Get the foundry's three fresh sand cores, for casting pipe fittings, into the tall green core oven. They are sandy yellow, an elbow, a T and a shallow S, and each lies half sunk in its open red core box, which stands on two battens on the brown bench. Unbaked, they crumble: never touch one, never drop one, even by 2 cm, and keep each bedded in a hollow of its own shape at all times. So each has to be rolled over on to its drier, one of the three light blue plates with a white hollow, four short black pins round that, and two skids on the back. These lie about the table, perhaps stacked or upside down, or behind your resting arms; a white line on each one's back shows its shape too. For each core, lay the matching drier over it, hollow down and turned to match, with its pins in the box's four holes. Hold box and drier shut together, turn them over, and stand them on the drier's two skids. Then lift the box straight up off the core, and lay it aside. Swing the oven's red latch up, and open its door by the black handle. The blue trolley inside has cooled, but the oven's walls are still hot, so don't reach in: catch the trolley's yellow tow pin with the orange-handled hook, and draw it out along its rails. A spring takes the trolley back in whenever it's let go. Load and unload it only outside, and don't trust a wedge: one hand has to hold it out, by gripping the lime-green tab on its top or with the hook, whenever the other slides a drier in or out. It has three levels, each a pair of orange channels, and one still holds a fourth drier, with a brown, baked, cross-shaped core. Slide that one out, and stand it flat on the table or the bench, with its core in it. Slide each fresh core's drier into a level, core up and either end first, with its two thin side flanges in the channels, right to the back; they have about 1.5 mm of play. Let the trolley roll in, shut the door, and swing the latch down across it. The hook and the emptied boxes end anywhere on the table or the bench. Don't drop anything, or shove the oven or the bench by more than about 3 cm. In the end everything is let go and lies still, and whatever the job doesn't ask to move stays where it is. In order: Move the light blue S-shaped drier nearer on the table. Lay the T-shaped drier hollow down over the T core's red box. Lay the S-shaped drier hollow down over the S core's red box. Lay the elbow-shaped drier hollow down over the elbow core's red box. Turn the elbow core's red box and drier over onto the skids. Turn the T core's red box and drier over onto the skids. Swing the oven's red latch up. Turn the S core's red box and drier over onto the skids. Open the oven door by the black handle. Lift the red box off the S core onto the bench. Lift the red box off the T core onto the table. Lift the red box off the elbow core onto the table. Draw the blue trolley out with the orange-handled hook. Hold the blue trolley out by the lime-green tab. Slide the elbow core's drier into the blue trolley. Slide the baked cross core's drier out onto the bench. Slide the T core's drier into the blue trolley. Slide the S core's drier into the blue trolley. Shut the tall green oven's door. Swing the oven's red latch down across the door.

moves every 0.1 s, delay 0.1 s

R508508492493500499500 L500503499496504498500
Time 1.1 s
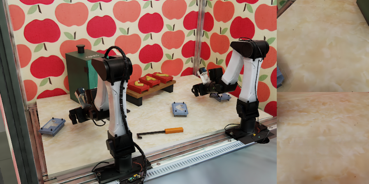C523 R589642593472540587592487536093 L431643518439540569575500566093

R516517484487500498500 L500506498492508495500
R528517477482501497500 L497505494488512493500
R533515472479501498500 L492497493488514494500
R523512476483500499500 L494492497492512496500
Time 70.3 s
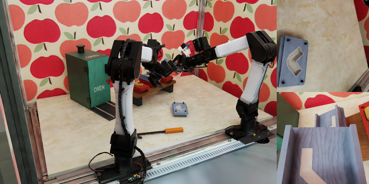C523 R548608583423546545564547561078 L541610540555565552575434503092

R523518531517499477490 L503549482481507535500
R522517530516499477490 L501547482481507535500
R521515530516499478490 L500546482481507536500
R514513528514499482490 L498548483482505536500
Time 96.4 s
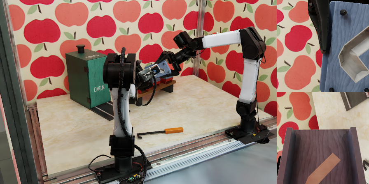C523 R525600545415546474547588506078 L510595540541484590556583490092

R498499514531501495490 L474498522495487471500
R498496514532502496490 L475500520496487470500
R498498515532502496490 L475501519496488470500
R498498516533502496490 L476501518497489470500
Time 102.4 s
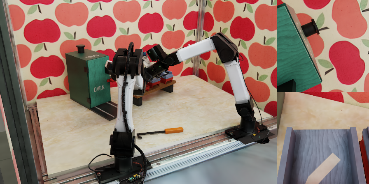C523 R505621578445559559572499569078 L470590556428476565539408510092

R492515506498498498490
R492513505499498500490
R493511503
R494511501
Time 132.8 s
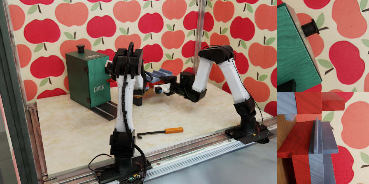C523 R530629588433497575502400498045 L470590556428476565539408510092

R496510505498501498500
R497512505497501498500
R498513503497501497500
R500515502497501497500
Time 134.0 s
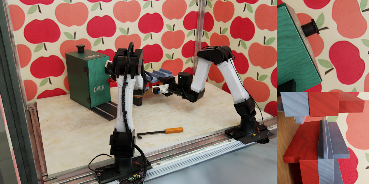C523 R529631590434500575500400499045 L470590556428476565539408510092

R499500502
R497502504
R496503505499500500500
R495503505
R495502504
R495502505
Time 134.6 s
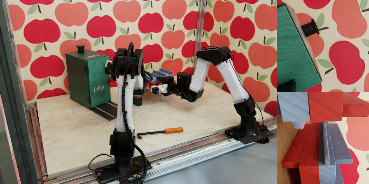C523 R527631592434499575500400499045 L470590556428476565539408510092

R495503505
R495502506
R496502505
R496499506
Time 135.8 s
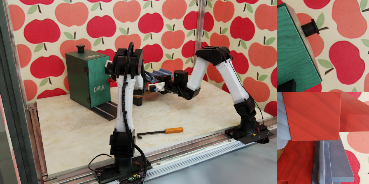C523 R524631595435500576500400500045 L470590556428476565539408510092

hold
hold
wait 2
R499499499502499501469
R499499500503499503469
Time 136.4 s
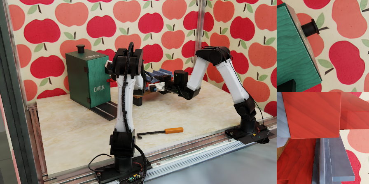C523 R524631595434501576500400501038 L470590556428476565539408510092

R500498500503500503484
R500498500503500502485
R500498499502500501485
R500498499
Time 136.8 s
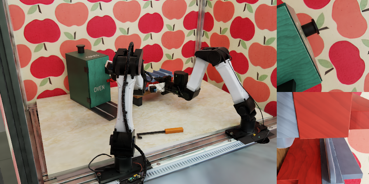C523 R524631595434500575500400500030 L470590556428476565539408510092

R500490499
R500482499
R500478499
R500475499
R500471499
R500466499503500503490
R501462498501500506490
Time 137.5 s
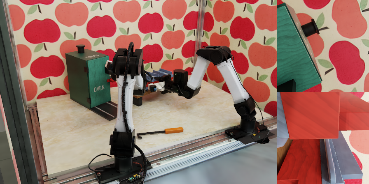C523 R524631595434503575498400502030 L470590556428476565539408510092

R501458498500500509490
R501456498496500516490
R500455498493499522490
R500459499486499531490
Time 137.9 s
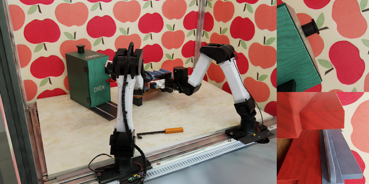C523 R524628595434507575501400509030 L470590556428476565539408510092

R500462499479499538490
R500463499470500548490
R500463500464500555490
R500463500457500562490
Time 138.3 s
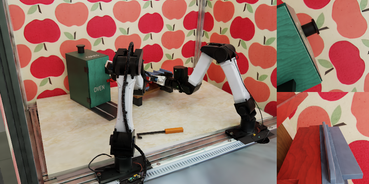C523 R524627595434507575529411534030 L470590556428476565539408510092

R500464499453499566490
R500464499451499568490
R500464499450499570490
R500464499449499570490
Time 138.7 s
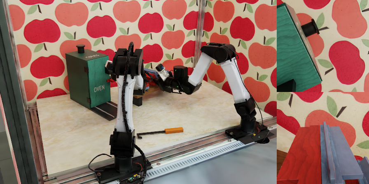C523 R524627595434507575568464564030 L470590556428476565539408510092

R500464499449499571490
R500464499449499571490
R500464499449499571490
R500463499453499566490
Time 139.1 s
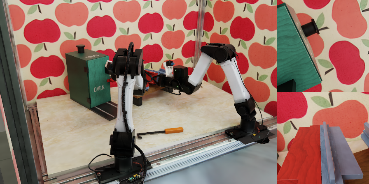C523 R524627595433507574569543558030 L470590556428476565539408510092

R500464499458500561490
R500464499466500553490
R500463499472500546490
R500469500479500538490
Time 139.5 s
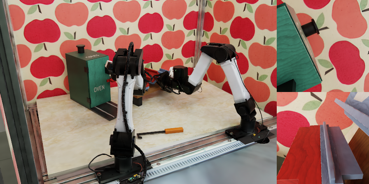C523 R524627595433507574535591523030 L470590556428476565539408510092

R500475500484500532490
R500476500490500526490
R500477500495500522490
R499479500499500517490
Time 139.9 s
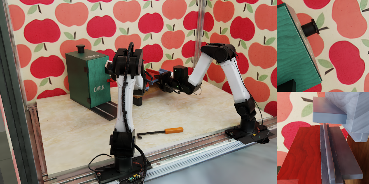C523 R525627595433507574513599503030 L470590556428476565539408510092

R500482500502500514490
R500485500504500511490
R500486500506500509490
R500487500507500507490
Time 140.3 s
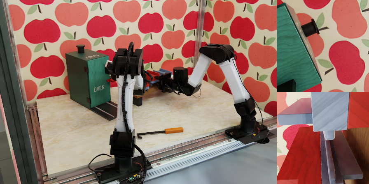C523 R524629595433507574504600495030 L470590556428476565539408510092

R500487500508500507490
R500487500508500507490
R500489500507500506490
R500491500507501504490
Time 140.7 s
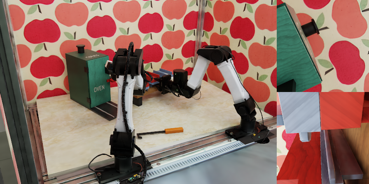C523 R524631596433505574502600496030 L470590556428476565539408510092

R501493500506501503490
R501495500505501503490
R501497500504501502490
R501500500504501501490
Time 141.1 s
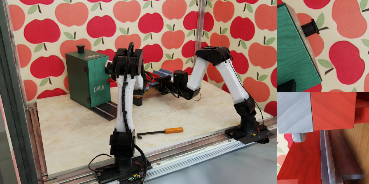C523 R524632596433503574500600497030 L470590556428476565539408510092

R501501500503501500490
R501500500503501500490
hold
hold
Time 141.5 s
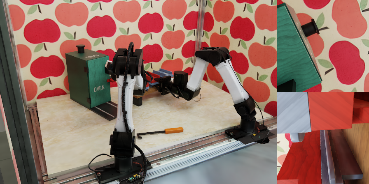C523 R524632596433501574499600498030 L470590556428476565539408510092

hold
R501491500504501501509 L503515502498501497500
R501481500505501502500 L506529504496501495500
R502483499504501501514 L511543506496502491491
R503486499504502501511 L514554507495502487491
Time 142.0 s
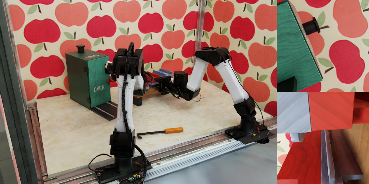C523 R524632596433501574499600498033 L471592557428478566537407509091

R503486499504502501505 L510544505497501489495
R504487497504502501504 L510541505500501486491
R505486495504502501500 L511542506503501484491
R505487495504502501500 L512540506503501485500
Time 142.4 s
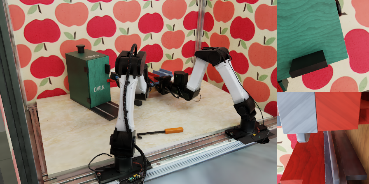C523 R524631596433499574498600499044 L475605559428487568527404510078

R511488489503502500500 L512539505504502485495
R515488483504501501500 L510534504505501485495
R521487476504501501500 L507529504506501485494
R522484472504500501500 L506529506505501486500
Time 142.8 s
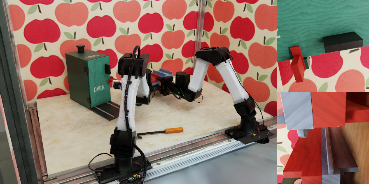C523 R528632593434500575499600499045 L479616561430495571513401506071

R527483477504498501500 L501524508504500488500
R531482483505496502500 L496519511504500490500
R535485498505495501500 L493511512503499493500
R538488510504494500500 L491506511503499496500
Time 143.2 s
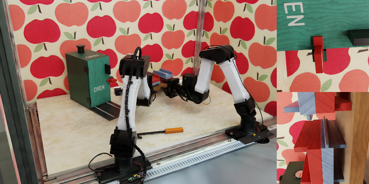C523 R536632587432501574499600498045 L480622563431500572503400503068

R530487512504494500500 L488503508502498498500
R527489510504493500500 L489502505
R523493507503493499500 L493501503
R516495502502493499500 L495500503
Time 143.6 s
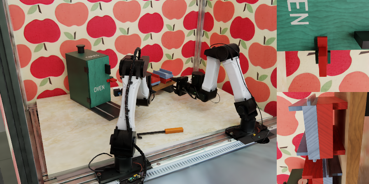C523 R547632594433501574499600498045 L479623565430500572501400501068

R515496504502495499500 L495501502
R512498504502495499500 L495501502
R512499504501496498500 L495501502
R510499507501497498500 L496501502
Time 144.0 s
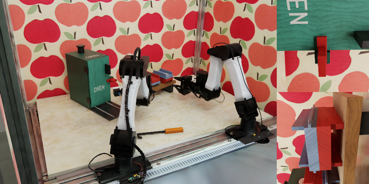C523 R554632597430501572499600498045 L479623565430500572500400501068

R505499507501497498500 L497501501
R501499507501497498500 L498501500
R500502506
R498505504500499498500
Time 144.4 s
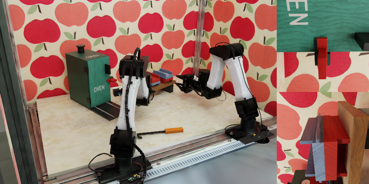C523 R556630601430499571498600500045 L478623566430500571500400500068

R495507503
R493506504
R493504504
R496504502
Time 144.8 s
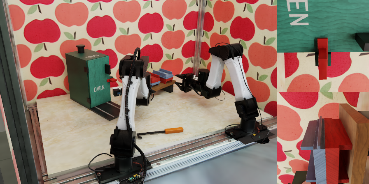C523 R556630603429498571498600501045 L478623566430500571500400500068

R497507500499500497500
R498509498498500497500
R498508498499500497500
R498508498499500497500
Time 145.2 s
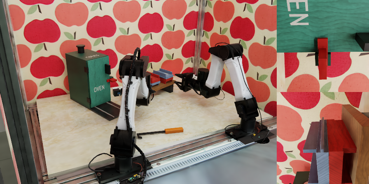C523 R555630603429498571498600501045 L478623566430500571500400500068

R498507498
R499506499
R500505499
R500503500
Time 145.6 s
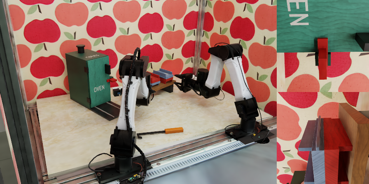C523 R555631603429499570499600500045 L478623566430500571500400500068

hold
hold
hold
hold
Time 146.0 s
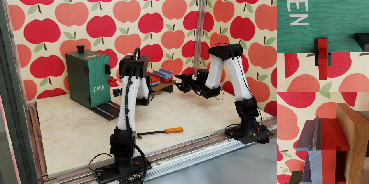C523 R555631603429500570501600500045 L478623566430500571500400500068

hold
R496500503499502500500 L495501504499501500500
R491501507499504500500 L490501509
R489500509500504501500 L484501515
R490499510500503501500 L482501518
R496499508 L489501514498503500500
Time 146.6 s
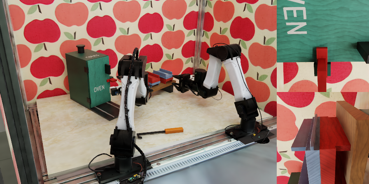C523 R552632604430501571501600500045 L474623567428500570500400500068

R497497507 L493501513498504500500
R497497506 L495501513499504500500
R496496506 L495500514500503499500
R497497505 L494501512
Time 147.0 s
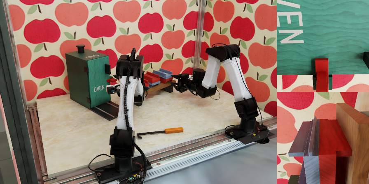C523 R550632605431501572501600500045 L470623571428501570500400502068

R498498504 L496501509
R499498503 L496501508
R499498503 L497500508
R500498503 L496499508501502500500
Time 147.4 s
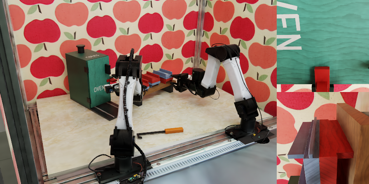C523 R550632606431501572501600499045 L467623574428502570499400502068

R500497503 L496499507
R500497502 L499499506
R500498501 L501499504
L503498503
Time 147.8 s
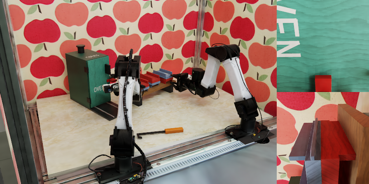C523 R549631607431501572501600500045 L465623576428502570499400502068

L503498503
L503498503
L503498503
L502499502
L502499501
hold
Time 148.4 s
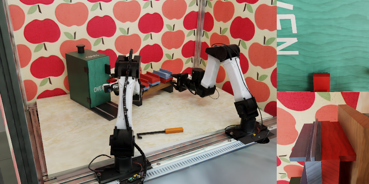C523 R550631607431501573500600500045 L465623576429501571499400501068

hold
hold
hold
R499499502501500500500 L500500500500500500460
R498499503 L500500500500500500460
